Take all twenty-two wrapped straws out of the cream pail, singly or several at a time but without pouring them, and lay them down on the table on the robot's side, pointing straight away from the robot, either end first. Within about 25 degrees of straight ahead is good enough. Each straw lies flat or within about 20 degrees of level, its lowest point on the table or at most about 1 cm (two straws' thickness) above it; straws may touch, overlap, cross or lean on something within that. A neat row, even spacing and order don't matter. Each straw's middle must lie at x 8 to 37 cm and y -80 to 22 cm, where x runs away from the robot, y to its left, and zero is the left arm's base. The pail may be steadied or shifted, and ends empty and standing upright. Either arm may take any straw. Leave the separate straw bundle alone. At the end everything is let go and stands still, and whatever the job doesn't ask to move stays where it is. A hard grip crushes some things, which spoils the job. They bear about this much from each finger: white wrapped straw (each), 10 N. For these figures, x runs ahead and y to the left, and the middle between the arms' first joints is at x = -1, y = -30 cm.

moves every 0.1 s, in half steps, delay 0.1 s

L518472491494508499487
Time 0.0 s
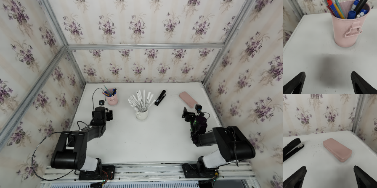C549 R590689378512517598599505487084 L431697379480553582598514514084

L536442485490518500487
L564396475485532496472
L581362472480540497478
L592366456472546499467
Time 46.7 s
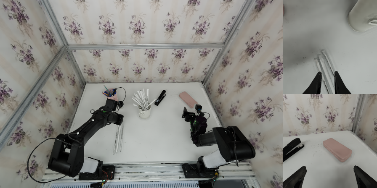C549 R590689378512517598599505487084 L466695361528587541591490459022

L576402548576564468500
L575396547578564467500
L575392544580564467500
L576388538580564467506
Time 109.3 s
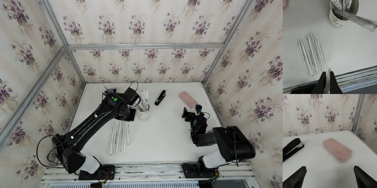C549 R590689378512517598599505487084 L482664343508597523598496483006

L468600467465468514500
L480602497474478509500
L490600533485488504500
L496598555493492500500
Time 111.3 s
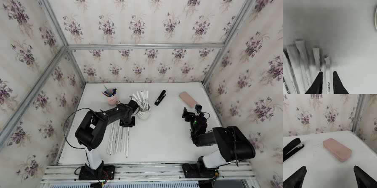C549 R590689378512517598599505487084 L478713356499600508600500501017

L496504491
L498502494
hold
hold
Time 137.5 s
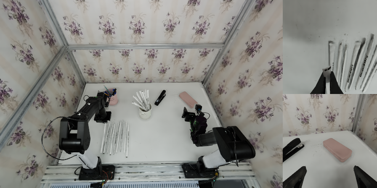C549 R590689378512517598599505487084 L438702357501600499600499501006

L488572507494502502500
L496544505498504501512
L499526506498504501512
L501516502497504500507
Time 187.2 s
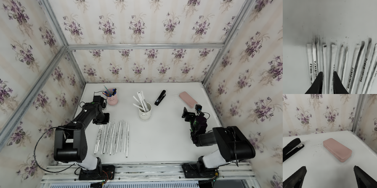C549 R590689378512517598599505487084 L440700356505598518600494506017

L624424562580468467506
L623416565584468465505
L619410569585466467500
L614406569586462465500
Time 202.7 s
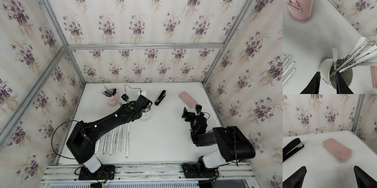C549 R590689378512517598599505487084 L491675375492569572575456550027

L500466520514492492500
L500470517512494493500
L500476513509496496500
L499486508505498496500
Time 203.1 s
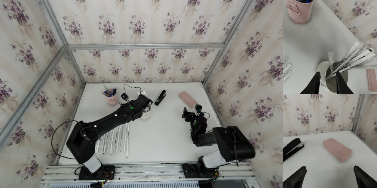C549 R590689378512517598599505487084 L491672377492566575572452550027

L497494502
L500496500
hold
L502496499
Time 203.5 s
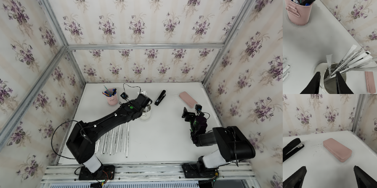C549 R590689378512517598599505487084 L491671378491565576571451550027

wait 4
L500508507
L500514517
L500526533
L502540543
L506550545497506502500
L510552543495506504500
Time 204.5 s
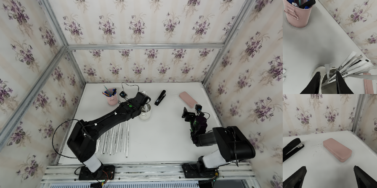C549 R590689378512517598599505487084 L489672383491564577569449551027

L510538527497508502482
L512526516497508502482
L513518508497506502491
L511520504497506502500
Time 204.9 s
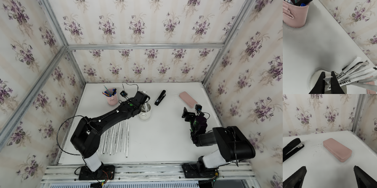C549 R590689378512517598599505487084 L489675386491564577569449550009

L510522503497506502500
L507524502495504504500
L506524501495504504500
L502520499495502504500
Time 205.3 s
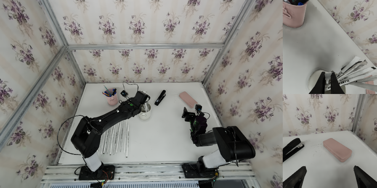C549 R590689378512517598599505487084 L490676387492564577570449550009

L502510499
L499504498
L499504498
L499504498
L499504498
L499504498
L499504498
L499504498
L499504498
L499504498
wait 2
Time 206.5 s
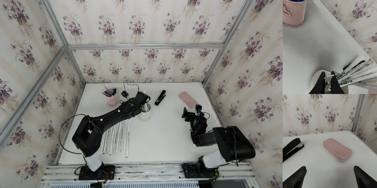C549 R590689378512517598599505487084 L490678387492565576571450550009

hold
L499500498500500500507
L499500498500500500507
L500500500500500500495
L500496500500500500492
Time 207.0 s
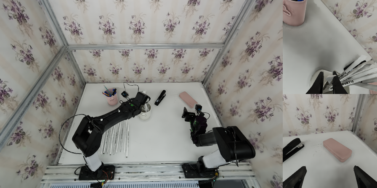C549 R590689378512517598599505487084 L490678387492565576571451550013

hold
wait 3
L494482499503502500500
L486468498504504502500
L470434497509514506500
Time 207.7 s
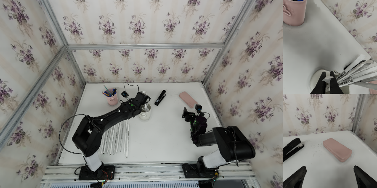C549 R590689378512517598599505487084 L490678387492565576571451550006

L455404496516524508500
L452370496524534512500
L464354495528544517500
L496346495527552522500
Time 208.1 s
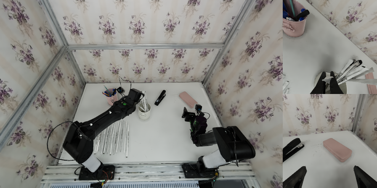C549 R590689378512517598599505487084 L483666387497560580578451539006

L522346493524556529500
L544336492524556532500
L549332486524556535500
L534356455515556536500
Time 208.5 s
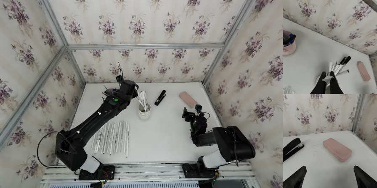C549 R590689378512517598599505487084 L485643387511550586590458514006

L525386429506558541500
L508448397491560544500
L495484376483560545500
L500532380476562545500
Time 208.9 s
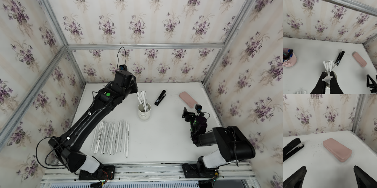C549 R590689378512517598599505487084 L488627380524551583596475488006

L513562398472564543500
L530594423471564544500
L538616437468564544500
L536608448472556539500
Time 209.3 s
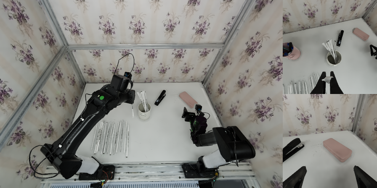C549 R590689378512517598599505487084 L488635366532567567593492464006

L533592460476550531500
L522554473486534518500
L516524481493522508500
L510504487498514501500
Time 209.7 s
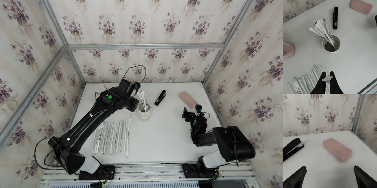C549 R590689378512517598599505487084 L491649361531580551584501446006

L510500490500510500500
L508498491500506497500
L508498491
L507498492
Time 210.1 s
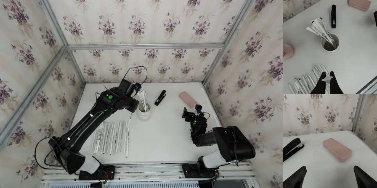C549 R590689378512517598599505487084 L492649361532581549582502443006

L505494496
L502492499
L500490500
L500490500
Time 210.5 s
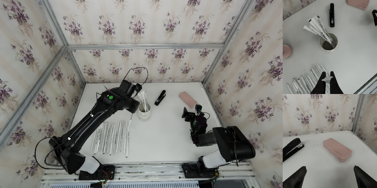C549 R590689378512517598599505487084 L493650360533581548582501442006

L501490502
L501494502
hold
hold
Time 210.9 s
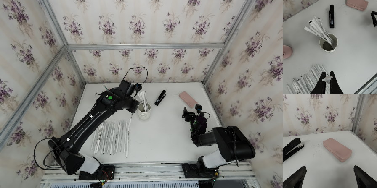C549 R590689378512517598599505487084 L493649360534580549582501442006

hold
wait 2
L493522498489490506500
L487544492479480508500
L478576487462468513500
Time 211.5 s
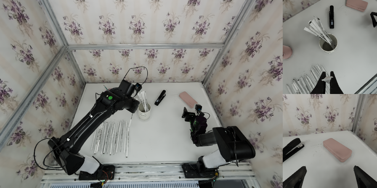C549 R590689378512517598599505487084 L493649359534581549582500443006

L468606484450456517500
L461624482441450521500
L458628477440446523500
L454626472438444524500
